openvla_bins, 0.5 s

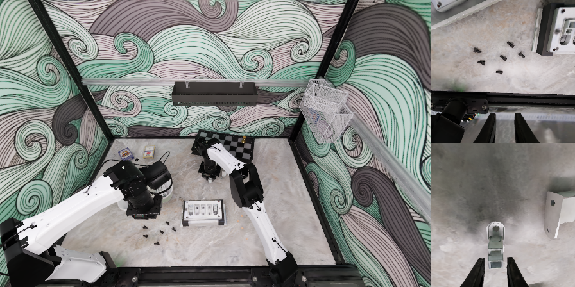R -28 180 971, -2 69 72, 97 17 -14, 25. L -224 252 663, -1 69 73, 100 -2 4, 21. Camera 854, 1 -69 -72

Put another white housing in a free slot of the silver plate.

128 128 128 127 128 128 0 128 128 128 128 128 128 56
